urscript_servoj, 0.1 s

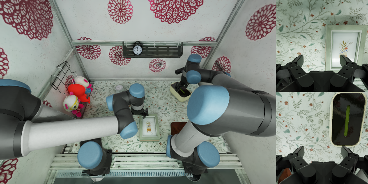R joints -195 -89 115 -116 -90 -43, 475 -296 180, 0 0 -100, 46 -89 0, 85. L joints -249 -109 135 -115 -90 -69, 237 61 163, 0 0 -100, -1 -100 0, 83. Camera -129 59 876, 64 -1 -77, -1 -100 0
servoj([-3.4050, -1.5561, 2.0138, -2.0229, -1.5726, -0.7472]) # right
rq_move(1) # right
servoj([-4.3461, -1.9086, 2.3484, -2.0043, -1.5734, -1.1981]) # left
rq_move(6) # left

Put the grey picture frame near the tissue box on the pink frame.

rq_move(0) # right
servoj([-4.3361, -1.9344, 2.3323, -1.9714, -1.5689, -1.1899]) # left
rq_move(0) # left
